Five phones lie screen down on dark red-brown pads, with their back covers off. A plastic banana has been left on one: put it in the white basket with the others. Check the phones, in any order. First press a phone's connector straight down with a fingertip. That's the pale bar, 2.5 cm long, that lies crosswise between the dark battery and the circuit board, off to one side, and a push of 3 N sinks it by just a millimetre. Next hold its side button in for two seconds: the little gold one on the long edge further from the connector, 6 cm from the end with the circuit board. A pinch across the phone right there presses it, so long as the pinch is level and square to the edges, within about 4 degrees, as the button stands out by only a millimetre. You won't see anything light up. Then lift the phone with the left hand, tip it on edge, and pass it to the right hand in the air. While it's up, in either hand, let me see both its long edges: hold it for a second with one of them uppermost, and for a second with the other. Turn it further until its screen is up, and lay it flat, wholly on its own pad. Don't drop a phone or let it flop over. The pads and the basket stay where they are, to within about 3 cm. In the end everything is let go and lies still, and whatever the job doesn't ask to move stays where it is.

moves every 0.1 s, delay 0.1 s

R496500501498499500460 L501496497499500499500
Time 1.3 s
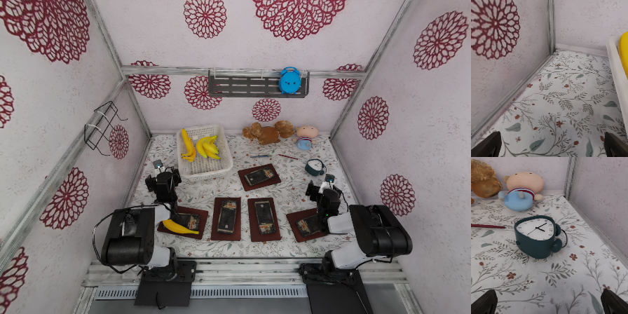C550 R606701375526532591596492475092 L419686382449529581585505552093

R492500503496498500460 L503491494499499499500
R485499506492496499460 L505488488497498496500
R478494510491494499460 L506485484496496494500
R474493512488492499460 L506488481494493492500
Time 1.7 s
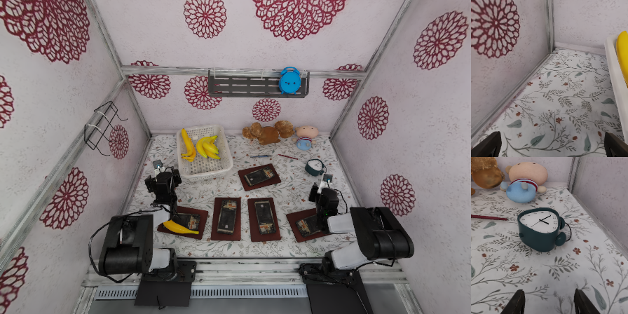C550 R602702375523538590597490480024 L421683379450532581586504551093

R473499510485492499477 L505493478491491490500
R472505508481492498495 L504500475489490489500
R469507507479491498500 L503503472487490489500
R467507507478490498500 L502505470487489488500
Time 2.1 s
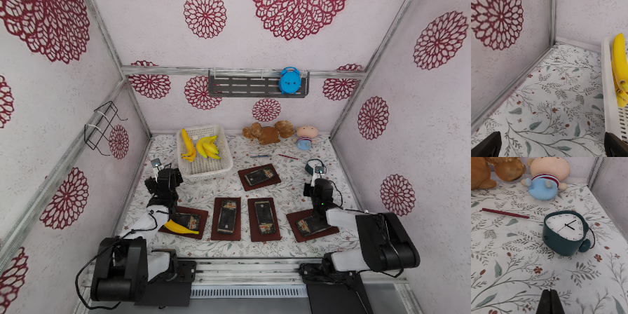C550 R594700379515550585599486490000 L424680374450541576583499555093

R466506507478490499500 L503504469486489488500
R464508506476489498500 L504504467486488488500
R463513505474489498500 L504504465486488487500
R462514504472488498500 L504505462485487487500
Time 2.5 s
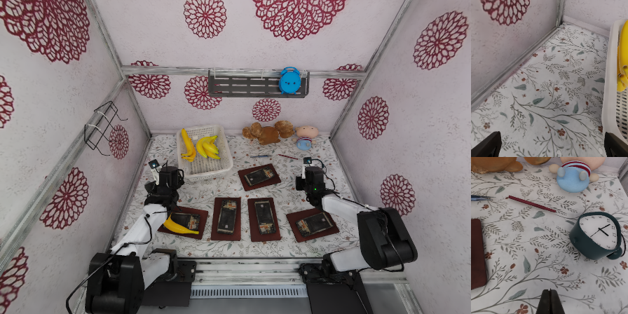C550 R582698383507565576599484505000 L427680367451556567579495562093

R461513503472488498500 L504505460484486486500
R461512502471488498500 L507505457483486484500
R460513500471487497500 L509505454482485483500
R462514498471487497500 L511507451481485481500
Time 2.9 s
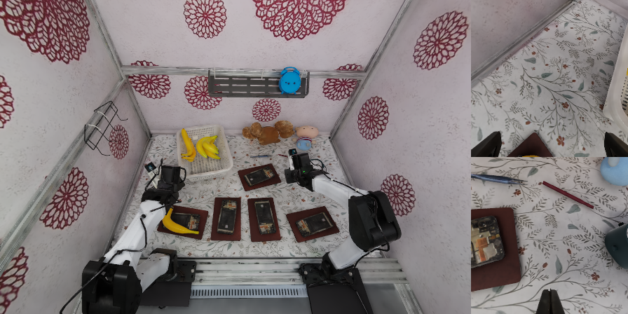C550 R570698387499581559597486520000 L429680358454571553570492571093

R464514495471488497500 L512508449480485480500
R467514493472488497500 L513509448479485480500
R469513492473488496500 L514510447479486480500
R473513491475489496500 L515511447478486480500
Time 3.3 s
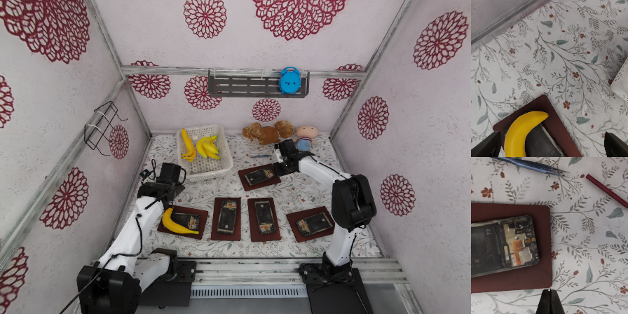C550 R558699391495592539594491534000 L434681346464586536559491580093

R476514490476490496500 L515512446478486479500
R481513488479491497500 L515514447478485479500
R484512487480492497500 L515515447478485479500
R488511486483493497500 L514515453481487482500
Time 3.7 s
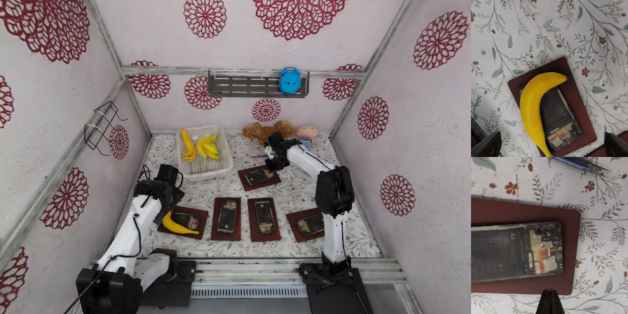C550 R551701392495597522591495542000 L438686333480597517547495588093

R489510488485494497500 L513516457483489484500
R492510487487494497500 L511518463486492488500
R493510489488495498500 L509518468487493490500
R495510489489496498500 L506516474489495493500
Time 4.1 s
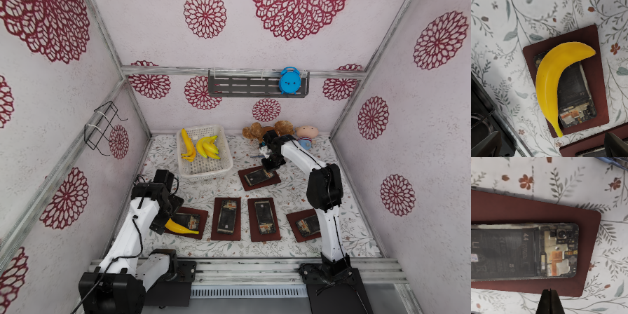C550 R548703392495599513589498546000 L442691325493600505539498592093

R495510490490496498500 L504514479491495495500
R496511490491497498500 L503512482492496497500
R496512490491497498500 L502510485494497497500
R497510491493497498500 L500509487495497498500
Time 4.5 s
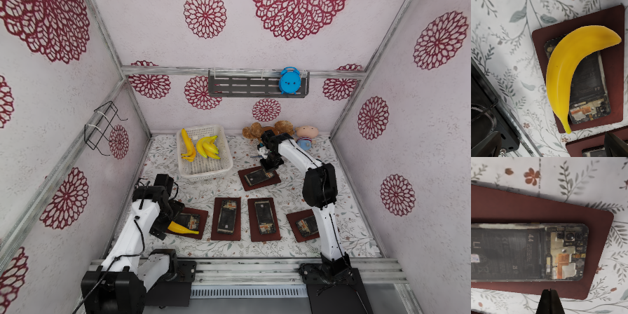C550 R547705392496600507588500548000 L443694322497600499536502593093

R498507492494497498500 L500510488496498499500
R499504492495498499500 L500510489496498499500
R498502493496498499500 L500510490496499500500
R499503493496498499500 L499507491496499500500
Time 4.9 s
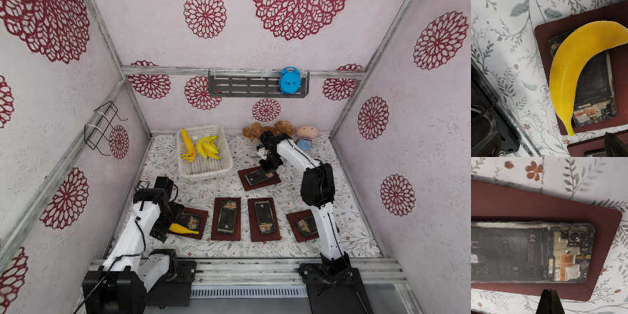C550 R547706391497600505588501548000 L443697321499600499536502593093

R499503494496498499500 L499504491496499500500
R499503495497498499500 L499502491496499500500
R499503496 L499502490496499500500
R500502497 L499502490496499500500
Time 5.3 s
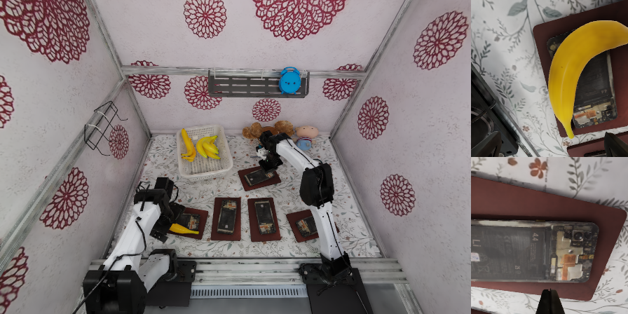C550 R547706390497600503587501550000 L443698321499600499536501593093

L499502490496499500500
L499502490496499500500
L499501491496499500500
L500500493
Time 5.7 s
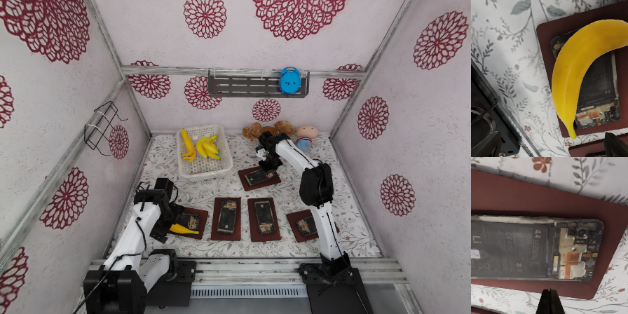C550 R547706390497600502587501550000 L443698319499600497535503594093

L500500496
hold
hold
hold
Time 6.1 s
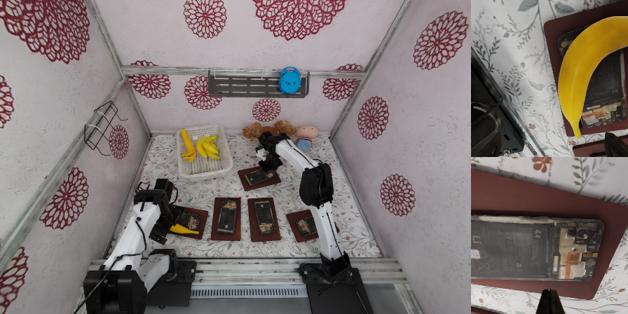C550 R547706390497600502587501550000 L443698318499600495535505594093

hold
R499501506 L498505507500501500478
R497503512499500500500 L496510513500501500478
R497505513 L495517518501502500488
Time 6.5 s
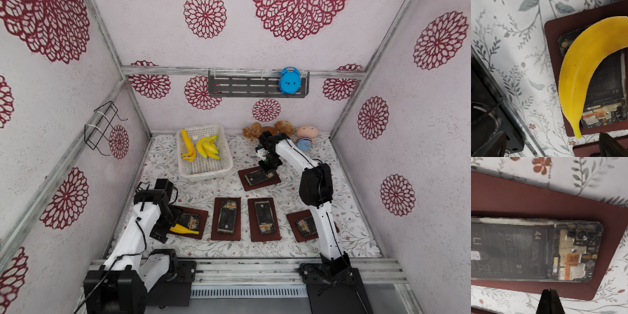C550 R546706392497600503587501550000 L443699319499600495534505594072

R499508509497500499500 L496522521502504500500
R502509502495500498500 L497522520503504500500
R502508502495500498500 L497519519505504500500
R503509499495500498500 L497516517505503501500
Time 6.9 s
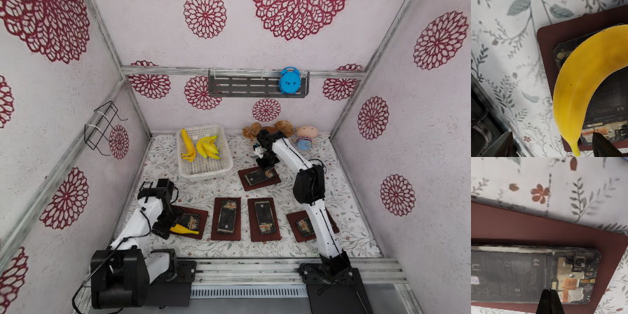C550 R544709397497600502586501551000 L442706322499600491535508593071

R505509495495500498500 L498515514505503501500
R506510492494500497500 L498513512504503501500
R505509494495500498500 L498512510504503501500
R506510492496500498500 L498510509503503501500
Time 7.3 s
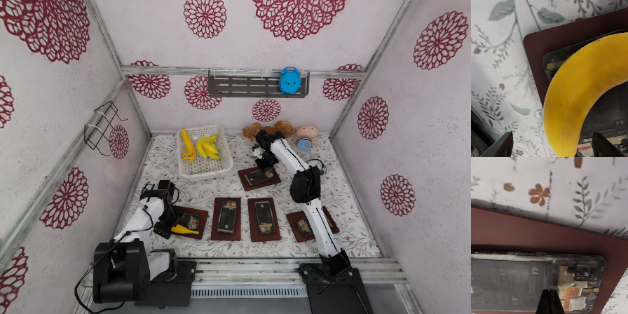C550 R544712396499600499586502551000 L442710323499600493535507593071

R507510489496501498500 L498509508503503501500
R506508490497501499500 L498509508502503501500
R505506492497501499500 L498509507502502501500
R506508491496501498500 L498509506502502501500
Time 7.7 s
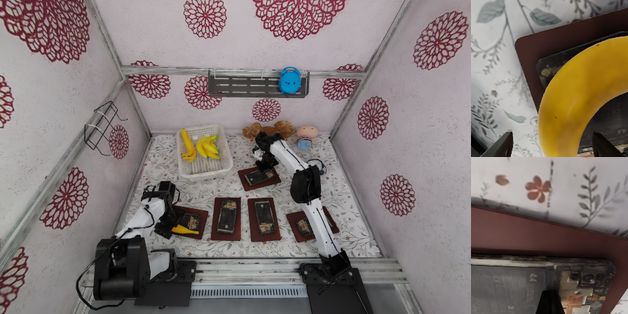C550 R544714395499600498586502551000 L442713324499600493536507593071

R506510491495501498500 L498509506502502501500
R506513490494501497500 L498506506502502501460
R506515490494501497500 L498504506502502501460
R506515490494501497500 L498502506502502501460
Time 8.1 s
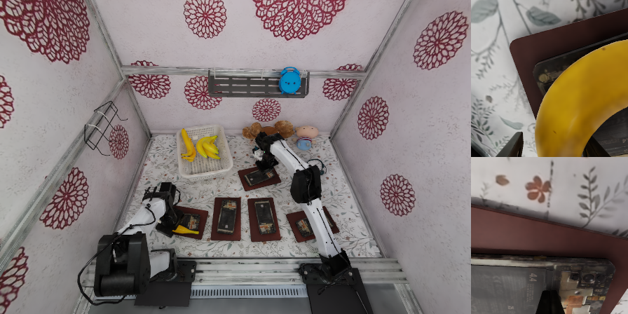C550 R544714395499600498586502551000 L442715324499600494536506593035

R507515490494501497500 L498502505502502501466
R506514490494501497500 L498501504502502501469
R506514490494501497500 L498501504502502501470
R505504492496501498500 L498501503501502501470
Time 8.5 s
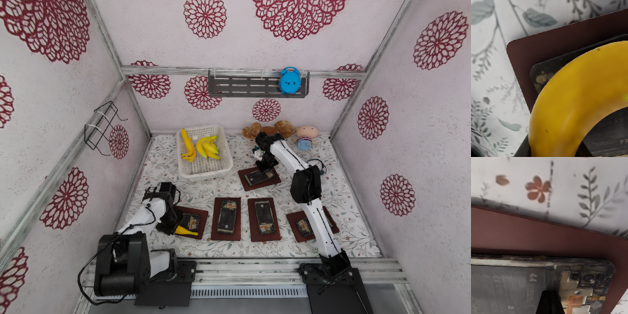C550 R544714395499600498586502551000 L442715325499600494536506593032

R505493494499501499500 L498501503
R504487495500501500500 L498501503
R503480496502501501500 L498501503
R505470494 L498501503
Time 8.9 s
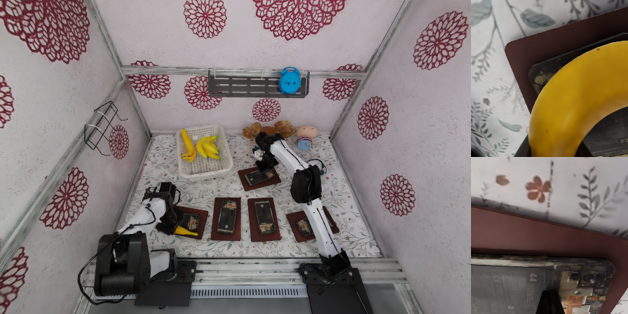C550 R544714395499600498586502551000 L442715325499600494538506592032

R506459493 L498501502
R511447491504503502500 L499501502
R516436490507505503500 L499500502
R518437490508506504500 L499500502
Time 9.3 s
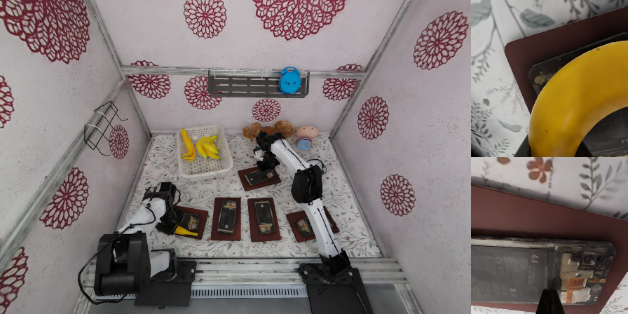C550 R546710392500600495586502551000 L442715325499600494538506592032

R522440488509508504500 L499500502
R523448486509510504500 L499500502
R525456481509510504500 L499500502
R524457481510511505500 L499500502
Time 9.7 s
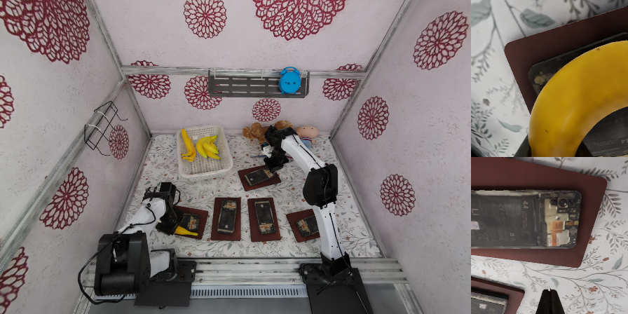C550 R553697386499600498589502545000 L442715325499600494538506592032

R524459481512511505500 L499500502
R523461481513511506500 L499500502
R523468477513511505500 L499500502
R523472476513511505500 L499500502
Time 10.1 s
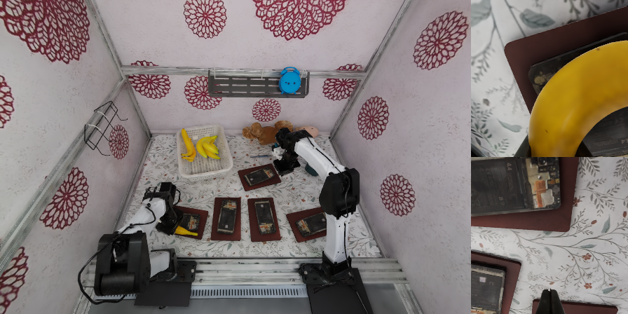C550 R562688375497600503593502536000 L442715325499600494538506592032

R523477474512511505500 L499500502
R522481475513510505500 L499500502
R522486474512510505500 L499500502
R521491473512510505500 L499500502
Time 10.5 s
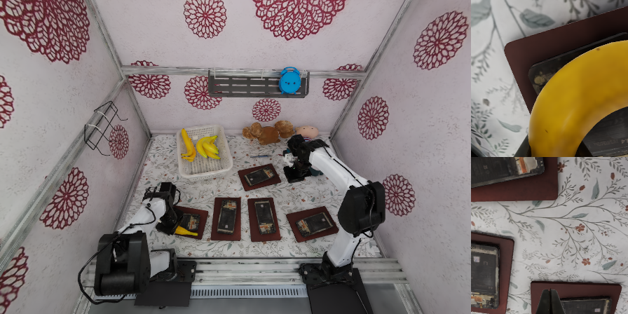C550 R569686363496600508596502528000 L442715325499600494538506592032

R519495474512510505500 L499500502
R518499474511510504500 L499500502
R516503475510510504500 L499500502
R515507476510510504500 L499500502
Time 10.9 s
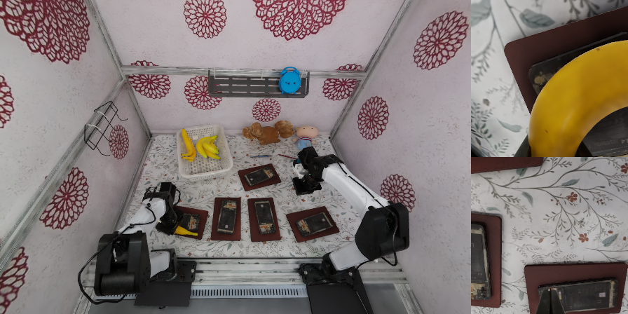C550 R575689351495599512598503520000 L442715325499600494538506592032

R515511477509509504500 L499500502
R514513478509509503500 L499500502
R512515481508508503500 L499500502
R510516483507508502500 L498500502
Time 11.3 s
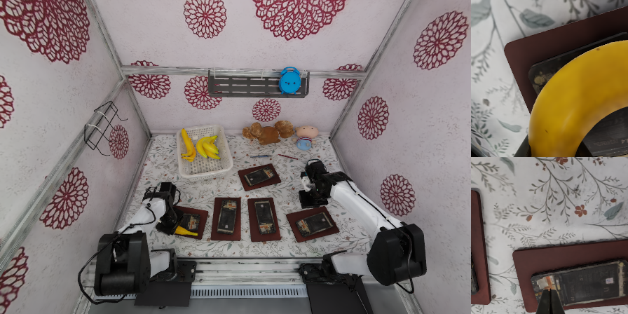C550 R580696339494599513599504513000 L442715325499600494538506592032

R509515488506507502500 L499500502
R507513491505506502500 L499500502
R506510495505506501500 L499500502
R504508497504505501500 L499500502
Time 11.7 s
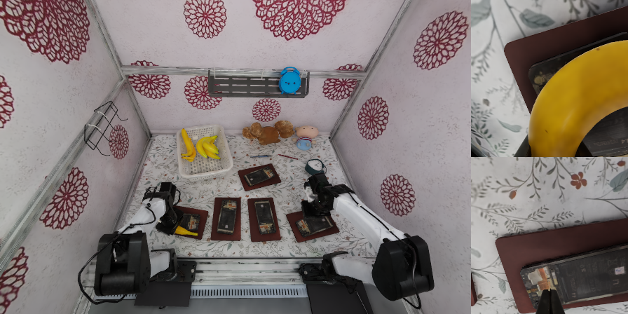C550 R583703333495599511600504509000 L442715325499600494538506592031

R504506499504504501500 L499500502
R503505500504504501500 L499500502
R503504500504504501500 L499500502
R503503500503503501500 L499500502
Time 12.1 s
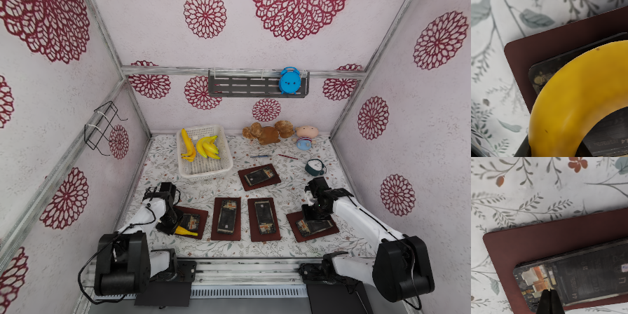C550 R583706331495599509600504507000 L442715325499600494538506592031

R503503501503503501500 L499500502
R502504501502503500500 L499500502
R502505500 L499500502
R502507499500502500500 L499500502
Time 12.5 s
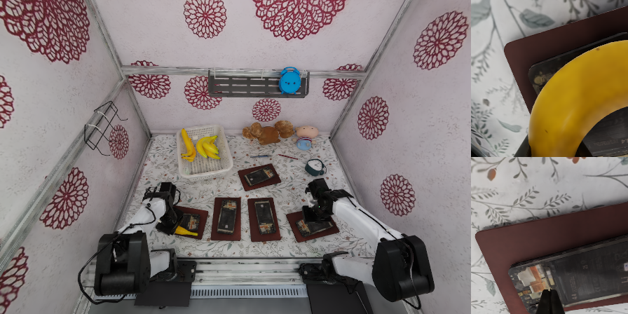C550 R584707330496600507600504506000 L442715325499600494538506592031

R501504501 L499500502
R501502502 L499500502
R501499503504502500500 L499500502
R501498504504502501500 L499500502
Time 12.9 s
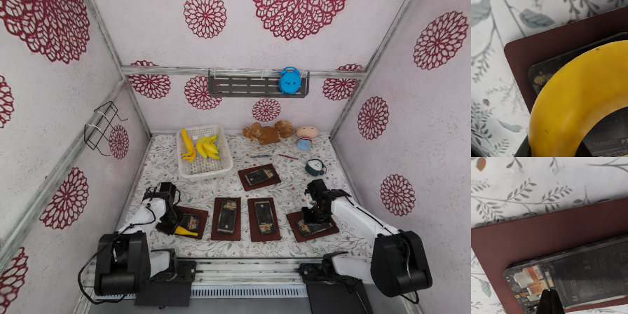C550 R584709329496600505600503505000 L442715325499600494538506592031

R501498504504502501500 L499500502
R501498504504502501500 L499500502
R500498503504502501500 L499500502
R500498502503501500500 L498500502
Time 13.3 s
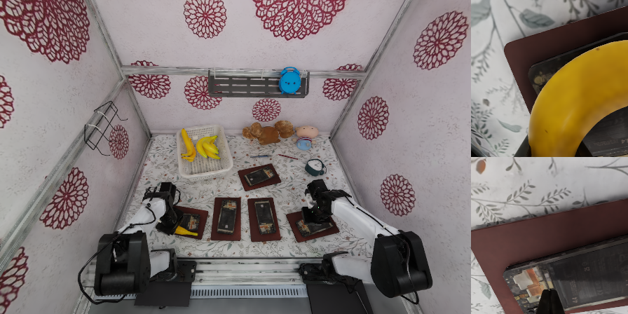C550 R584709329496600506600504505000 L442715325499600494538506592031

R500498502 L499500502
L499500502
L499500502
L499500502
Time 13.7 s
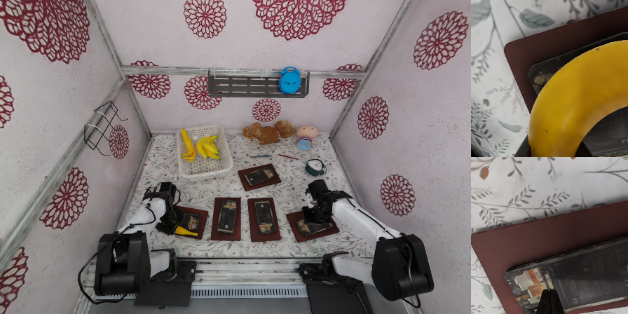C550 R584709330496600508600504504000 L442715325499600494538506592031

L499500502
R499502502499500500500 L498492507507499501490
R499504503498501500500 L498485512513499501490
R500507501496501499500 L498474516521499502490
R500509500494500499500 L500466516525500501490
R500509498494500499500 L501462508517500500490
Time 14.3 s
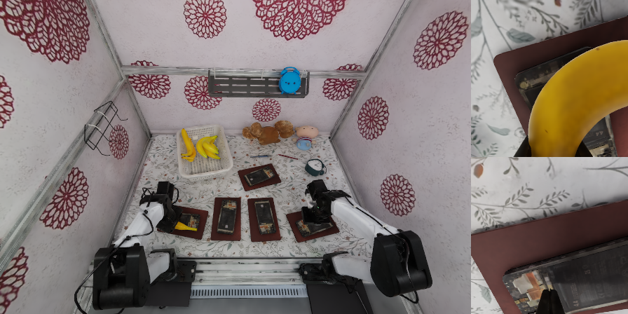C550 R584711330496600504600504503000 L440709331497599515537488592031

R500509498493500499500 L502462502507500499490
R500507498495500499500 L503459504500504500490
R500506499495500499500 L504454508499508500490
R500504500497500499500 L505459507499510500490
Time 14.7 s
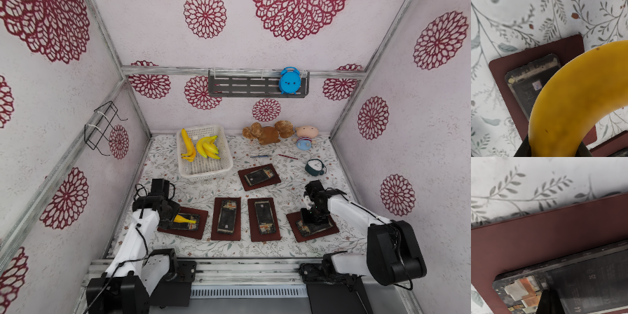C550 R584713328498600498600502502000 L440696335496597524539480590031

R500504499496500499500 L507464510498515501490
R500506498495500499500 L509467514498520502490
R501508497494500499500 L511467522499524502490
R501510495493500499500 L512467527501527502490
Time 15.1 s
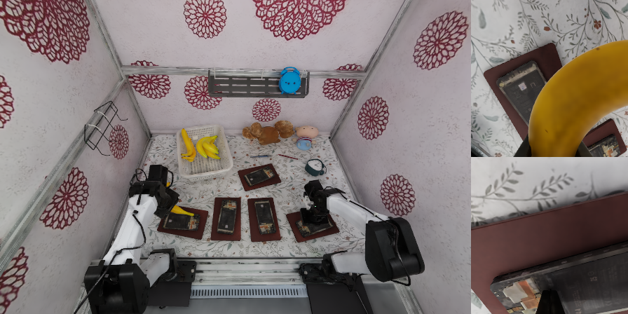C550 R584714328498600495600502502000 L440687342495597523552483584031

R501510495494500499500 L514468529502528502490
R501510495495500499500 L515470530503529502490
R501510495496500499500 L517472531503530502490
R501510495496500499500 L517474532503531502490
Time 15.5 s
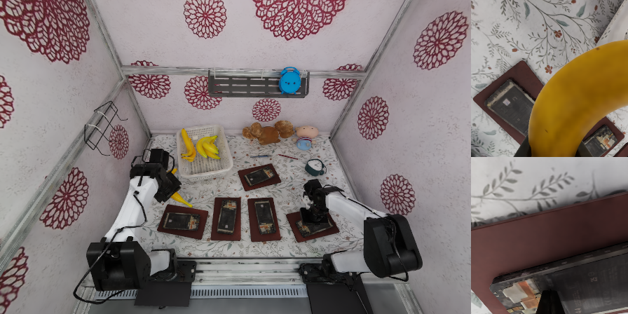C550 R584714328498600494600502502000 L441679354497596526572484568031

R500501500502500500500 L518476534503531503490
R499493505507500502500 L518477534504531503490
R498486508511500502500 L519479535504531503490
R498480511514499503500 L520480535505531503490
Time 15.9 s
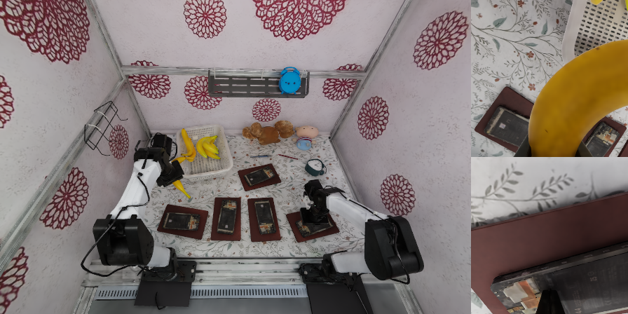C550 R584712329497600499600503502000 L443675367498596529588488545031

R499473508509500502500 L521482536505531503490
R500470504504500501500 L522483535505532503490
R505464506502502500540 L521485533505529502490
R510458510503504500540 L520486529505527502490
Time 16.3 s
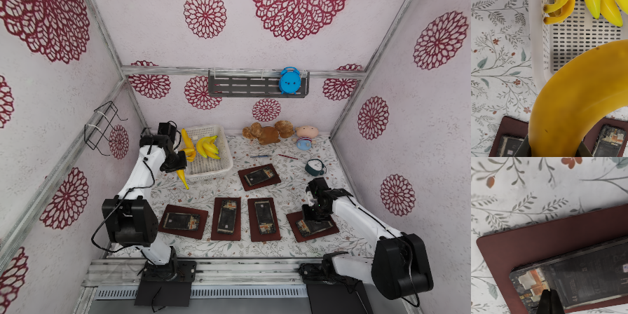C550 R584704332495599509600504502015 L447672380501594533598492519031

R512459510503505501540 L520488523504524501490
R513459509503505501540 L520489523504523501490
R513460508503504500540 L521490524504523501490
R513461508503504500526 L521491523504522501490
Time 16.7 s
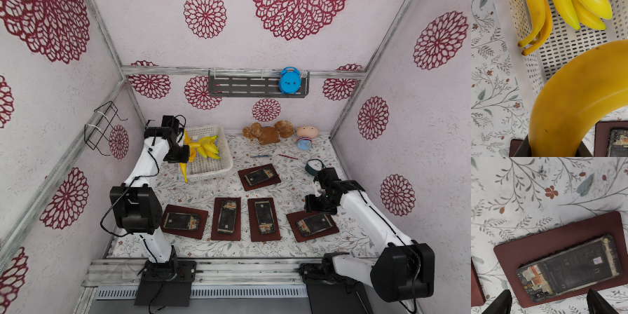C550 R588692338496599516600505494082 L449672389503593535600497499031

R513460509504504500510 L522493522504522501490
R514459510504504500500 L522493523504522501490
R513461510503504500500 L522493522505522500490
R513461511503504500500 L522495524505523500490
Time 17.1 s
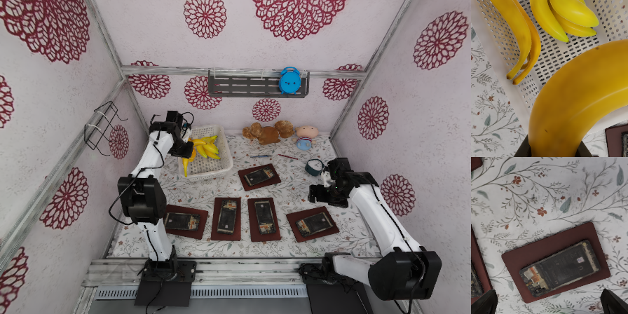C550 R592679343497597525599507488091 L452673397505593537598502481031

R513463511503504500500 L523496524505523501490
R511468509502503500500 L523495524505522500490
R511468510502503500500 L526499526505524501490
R511469510502503500500 L527502529506527502490
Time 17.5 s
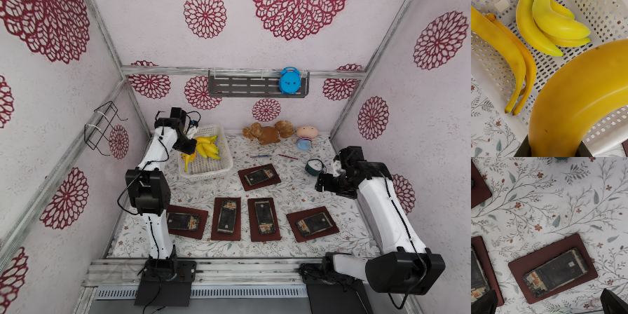C550 R595667348498595530598507482091 L454675405508592539592508463031

R511471510502503500500 L529508531505528502490
R509473509502503500500 L530513531505529502490
R507478507502502500500 L526521523501524501490
R506482506501502500500 L523526515498519499490
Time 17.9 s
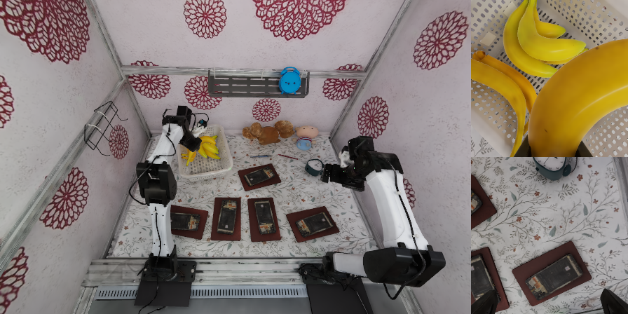C550 R598658352500594535597508478091 L458682415511592538580514442031

R506485504501502500500 L519530507495512497490
R505487504 L517531503493508496490
R505489504500502500500 L517530500493506496490
R504490504 L517529500493504495490
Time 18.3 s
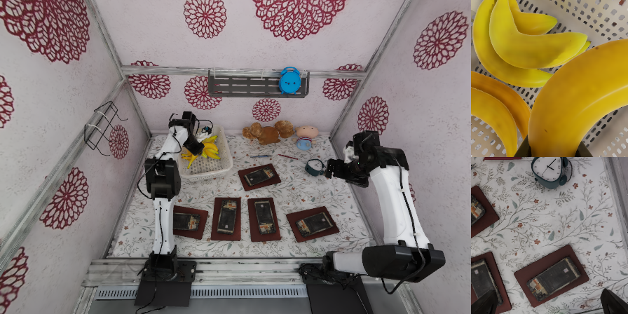C550 R600654354501593536597508477091 L459696416511595529576511436031

R504491504501502500500 L516524498494504495490
R504491504 L516521498494503495490
R504490504 L516516498495503495490
R505489505501502500500 L516514497496503495490
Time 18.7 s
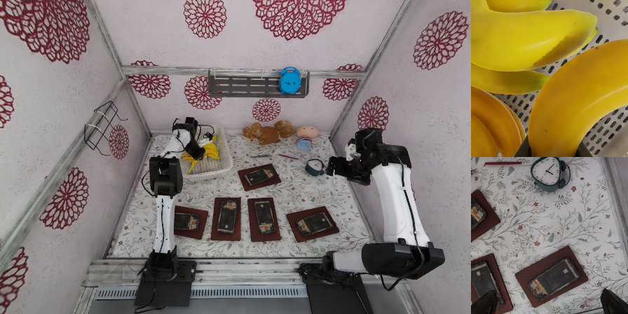C550 R600652354501593537597509476091 L459705416511597523575507434031

R504492504 L516509498497502495490
R503496502 L516506498497502495490
R502498501 L515508497496502495490
R501498502 L515509496496502495490
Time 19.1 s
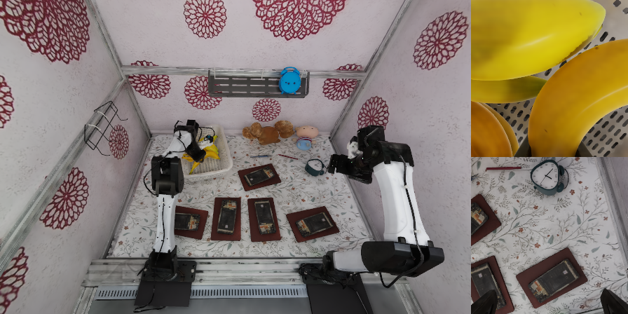C550 R601651355501593538596509475091 L460709416511597520575505434031

R502498502 L514506496496502495490
R501498502 L514504496497502495490
L513504496497502495490
L513506496496502495490
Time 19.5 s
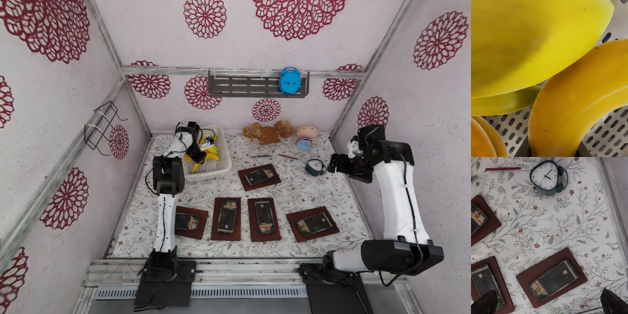C550 R601650356502593537596509474091 L460712415511598519575504434031

L514506495496502495490
L514505495497502495490
L514505495497502495490
L514505495497502495490
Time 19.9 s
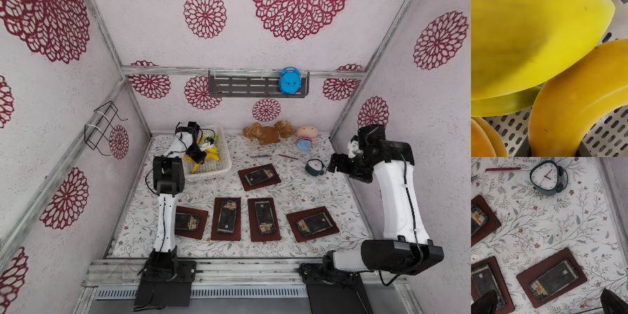C550 R601650356502593537596509474091 L460712415511598518575504434031

L514505495497502495490
L513505495497502495490
L513505495497502495490
L512505496497501496490
L510504496497501496490
L507502497498500498490
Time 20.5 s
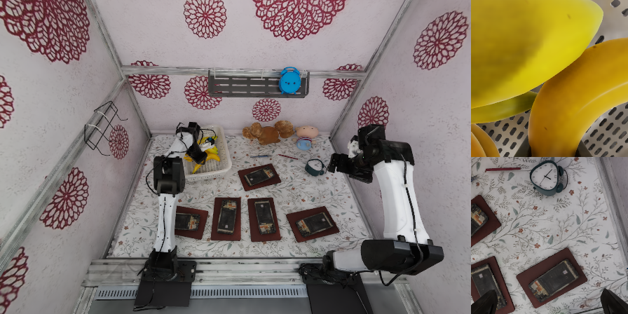C550 R601650356502593537596509474091 L462713414515598516574500433031

L502499499
L499497501
L498497502
L498497502
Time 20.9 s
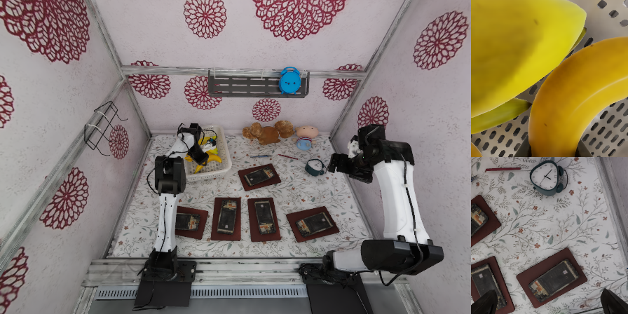C550 R601650356502593537596509474091 L464714414516598515573498432031

L498497502
L498497502
L498497502
L498497502
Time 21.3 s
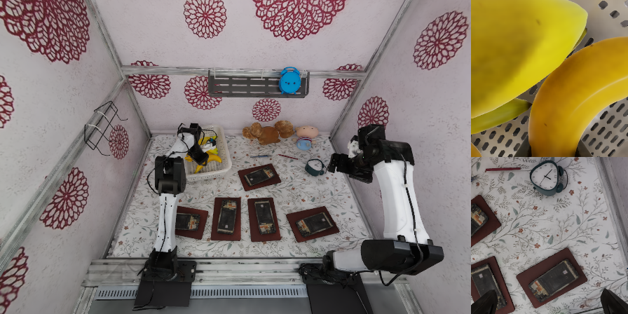C550 R601650356502593537596509474091 L464714414516598515574498433031

L498497502
L498497501
L499498501501500501526
L499499500501500500526
L499500500501500500523
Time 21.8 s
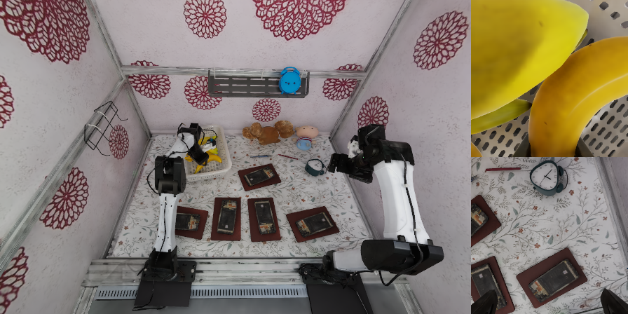C550 R601650356502593537596509474091 L464714414516598515574498433055

hold
L500493499501500500500
L499487499502500500500
L499476501505500500500
